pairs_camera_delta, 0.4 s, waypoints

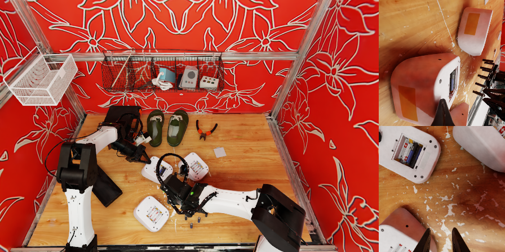R -53 281 824, -28 21 94, 95 20 24, 25. L -192 167 932, 70 57 43, 64 -24 -73, 0. Camera 873, 0 -67 -75

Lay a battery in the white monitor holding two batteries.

R: position x=+58 y=+28 z=-69 rotation rx=+31.8 ry=-1.7 rz=-7.1 grip=+1 | L: position x=-8 y=+16 z=+8 rotation rx=-1.5 ry=-2.3 rz=+2.6
